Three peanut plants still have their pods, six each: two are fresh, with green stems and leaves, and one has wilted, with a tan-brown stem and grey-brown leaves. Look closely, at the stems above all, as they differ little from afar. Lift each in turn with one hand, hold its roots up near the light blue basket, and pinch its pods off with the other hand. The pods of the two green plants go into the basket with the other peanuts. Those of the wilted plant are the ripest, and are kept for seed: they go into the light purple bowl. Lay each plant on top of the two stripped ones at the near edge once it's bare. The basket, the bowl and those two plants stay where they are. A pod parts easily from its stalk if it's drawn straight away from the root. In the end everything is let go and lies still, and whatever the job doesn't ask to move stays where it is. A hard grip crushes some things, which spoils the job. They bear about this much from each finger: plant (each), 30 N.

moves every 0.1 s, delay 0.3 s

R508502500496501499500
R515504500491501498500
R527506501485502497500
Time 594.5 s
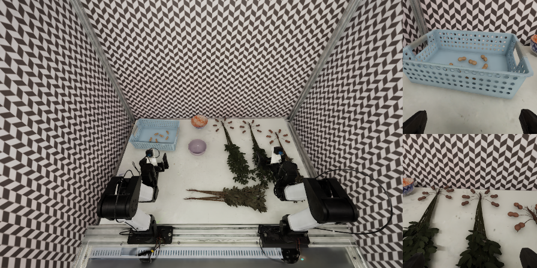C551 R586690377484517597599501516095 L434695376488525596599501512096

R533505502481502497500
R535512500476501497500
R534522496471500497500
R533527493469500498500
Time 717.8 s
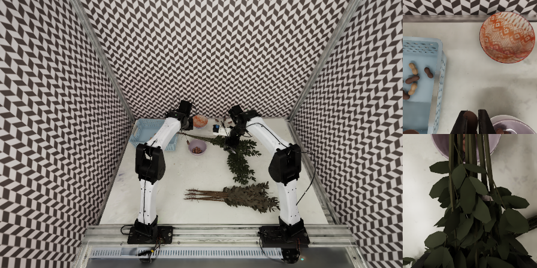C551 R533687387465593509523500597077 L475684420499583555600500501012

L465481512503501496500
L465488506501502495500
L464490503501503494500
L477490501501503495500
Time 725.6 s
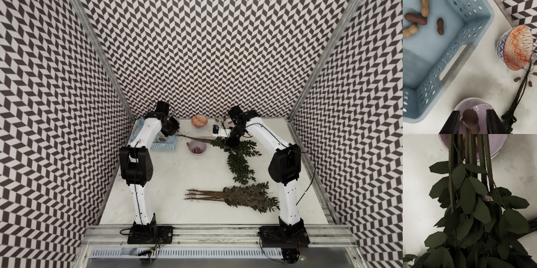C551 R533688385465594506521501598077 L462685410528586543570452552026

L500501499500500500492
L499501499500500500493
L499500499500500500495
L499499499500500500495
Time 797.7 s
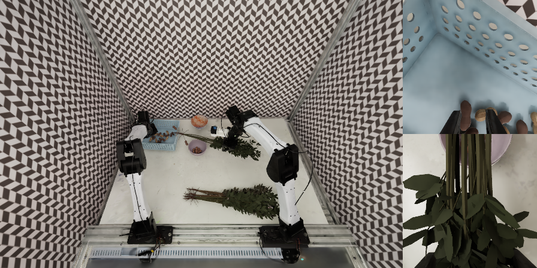C551 R530687385465594506520501598072 L414712430490583554588483544026

L523449488503504484500
L534430482504504481500
L526430486506503486507
L531430481504503485507
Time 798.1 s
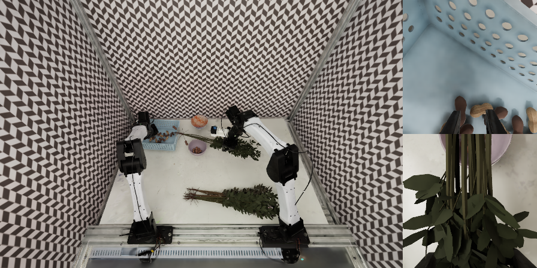C551 R530687385465594506520501598072 L417713428496585553587477543026

L537441474500504484505
L546446466495505480500
L554441462494506479500
L543451471496505484500
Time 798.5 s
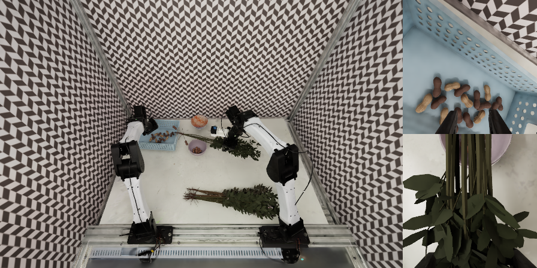C551 R530687385465594506520501598072 L424695425510581558584462540033

L544448471496505484500
L547447468494505483500
L544456469494505485500
L539462473495505488500
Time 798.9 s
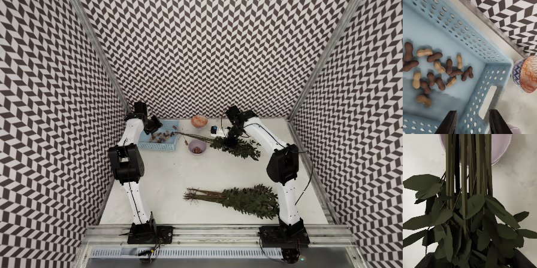C551 R530687385465594506520501598072 L436685418526581552577450539033

L529471477496504491500
L521477482497503493500
L516479485499502494500
L515478487500502495500
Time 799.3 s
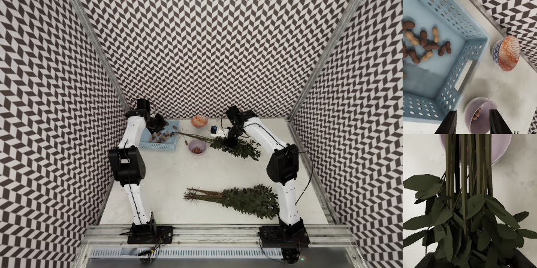C551 R530687385465594506520501598072 L448678411539580546571443540033

L515478487501502496500
L515479486500502496500
L515481485500503497500
L513482486500502497500
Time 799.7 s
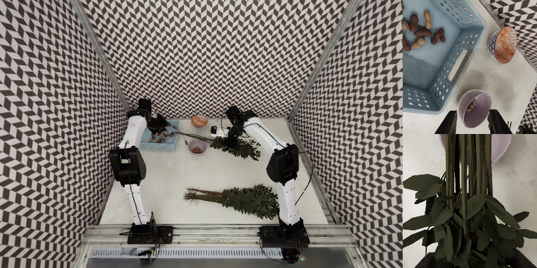C551 R530687385465594506520501598072 L451677409543580542569440542033

L510484487500502498500
L508484489
L506483490
L506483490
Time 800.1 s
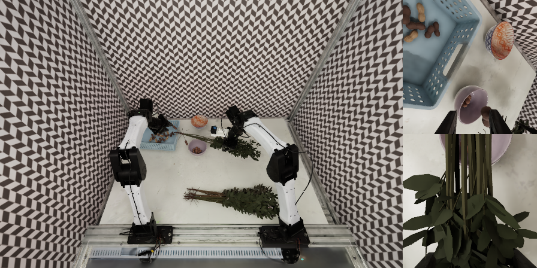C551 R530687385465594506520501598072 L454676408545579541567439542033

L506483490
L505484492
L504488495
L501496498
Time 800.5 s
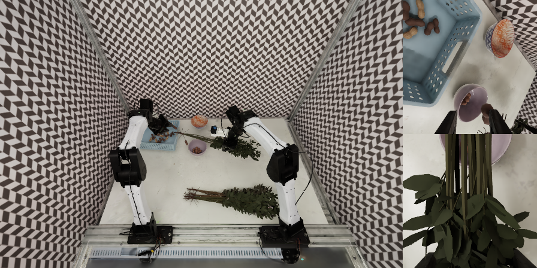C551 R530687385465594506520501598072 L455676407546579541567439542034

hold
L499501502
L499501502
L500501502
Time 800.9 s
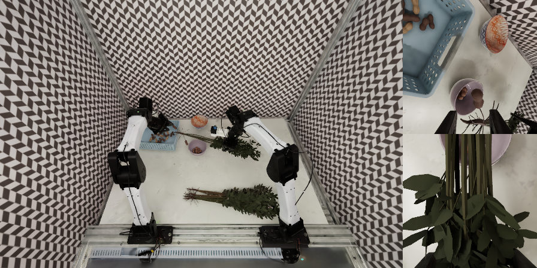C551 R530687385465594506520501598072 L456672405547578541567438541034

L499501503
L499501503
L500501502
L500501502
L499502502
L500502502
L506508507
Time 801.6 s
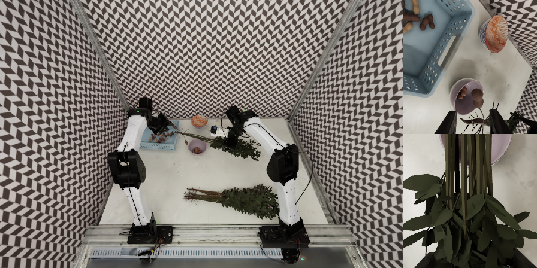C551 R530687385465594506520501598072 L456672405547578541567438541034

L513514511
L515519514
L514523514
L506519511499498501495
L500514507499497501495
L497512504498497501500
L497512502498498501500
